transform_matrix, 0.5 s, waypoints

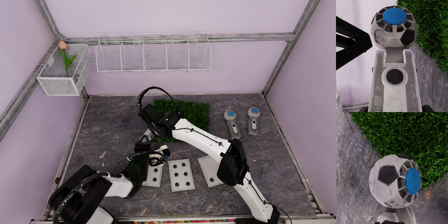R 398 117 147, 58 16 -80, -61 -56 -56, 18. L 343 166 115, 98 -5 -21, -22 -4 -98, 46. Camera -120 67 878, 64 -1 -77, -2 -100 -1
right matrix: 0.534 -0.612 0.584 0.398 -0.815 -0.556 0.163 0.117 0.224 -0.563 -0.796 0.147; gripper: 0.018
left matrix: -0.038 -0.216 0.976 0.343 -0.998 -0.040 -0.048 0.166 0.050 -0.975 -0.214 0.115; gripper: 0.046

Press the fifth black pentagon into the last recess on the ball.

right matrix: 0.553 -0.610 0.567 0.402 -0.802 -0.574 0.164 0.116 0.226 -0.546 -0.807 0.134; gripper: 0.011
left matrix: -0.049 -0.215 0.975 0.343 -0.998 -0.033 -0.057 0.165 0.044 -0.976 -0.213 0.114; gripper: 0.000
